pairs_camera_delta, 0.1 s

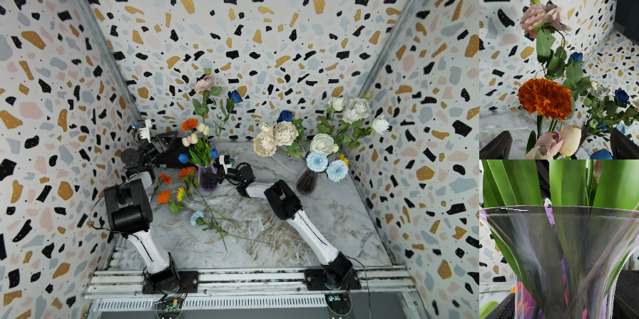R -157 41 920, -94 -25 -25, 3 -77 64, 75. L -265 -103 799, 76 -61 23, 35 8 -93, 82. Camera 881, 1 -64 -76

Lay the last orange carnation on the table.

R: position x=+0 y=+0 z=+0 rotation rx=-0.1 ry=+0.1 rz=+0.0 grip=-6 | L: position x=+15 y=-18 z=+18 rotation rx=-7.9 ry=+4.6 rz=+5.8 grip=+1
